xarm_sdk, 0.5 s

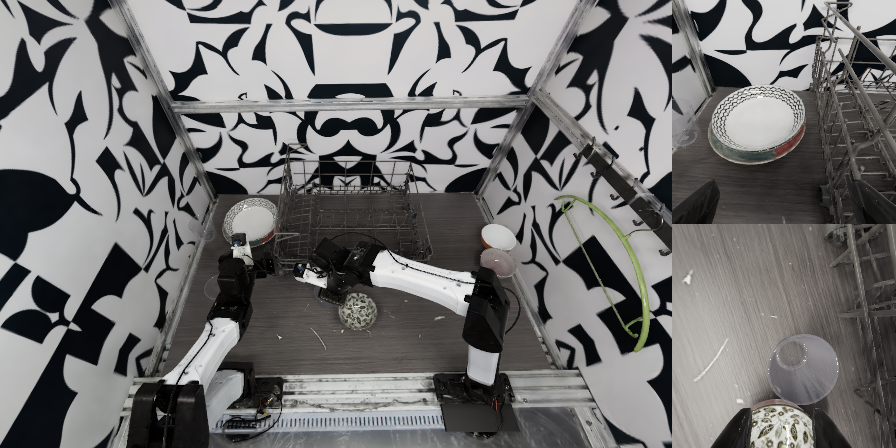R 227 81 148, 19 30 -93, 96 -27 11, 36. L 345 306 183, 96 5 -27, 6 -100 1, 87. Camera -129 63 888, 63 -1 -78, -2 -100 0
right.set_servo_cartesian([226.6, 81.0, 148.4, 173.2, -20.0, 76.8])
right.set_gripper_position(349)
left.set_servo_cartesian([344.7, 305.7, 183.1, 178.2, -74.2, 4.9])
left.set_gripper_position(850)

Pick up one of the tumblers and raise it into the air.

right.set_servo_cartesian([223.6, 93.7, 96.6, 173.1, -20.2, 76.7])
right.set_gripper_position(351)
left.set_servo_cartesian([344.7, 305.7, 183.2, 178.2, -74.2, 4.9])
